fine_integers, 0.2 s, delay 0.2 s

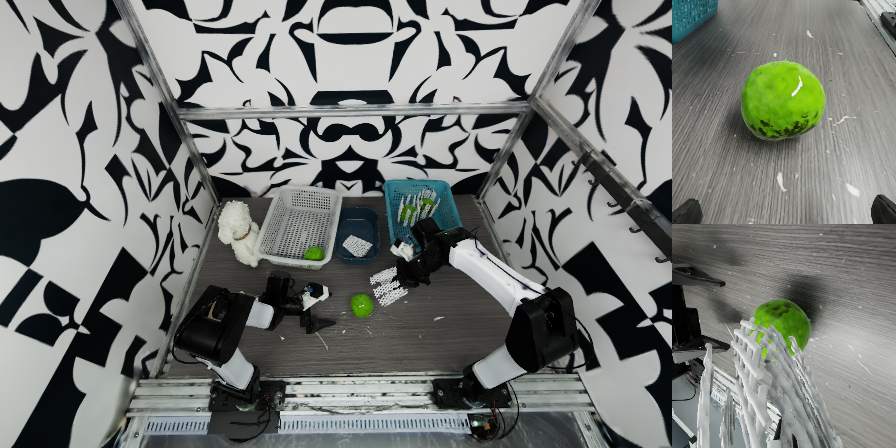R 253 -105 152, -8 57 -82, 11 -81 -57, 0. L 227 83 52, 9 -93 -36, -99 -12 6, 91. Camera -127 63 907, 63 0 -78, -1 -100 0
25283,-10477,15200,-25293,-1699,591,0,22693,8262,5206,15895,-13577,10360,9063

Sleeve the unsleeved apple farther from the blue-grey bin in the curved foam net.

25286,-10481,15200,-25293,-1697,590,0,23388,6700,5061,15784,-13716,11007,9148
